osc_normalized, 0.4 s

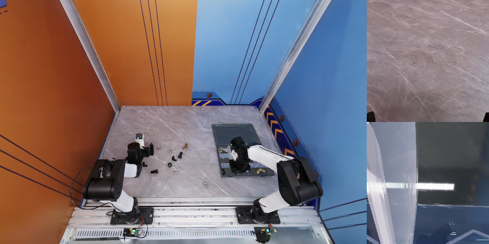R 220 -246 20, -2 0 -100, 4 -100 0, 17. L 377 305 70, 90 1 -44, -1 -100 -5, 95. Camera -123 56 875, 65 0 -76, 0 -100 0

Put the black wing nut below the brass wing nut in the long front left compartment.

[0.000, -0.001, 0.000, 0.000, -0.004, -0.008, 0.34, 0.000, 0.000, 0.000, 0.000, 0.000, 0.000, -0.98]
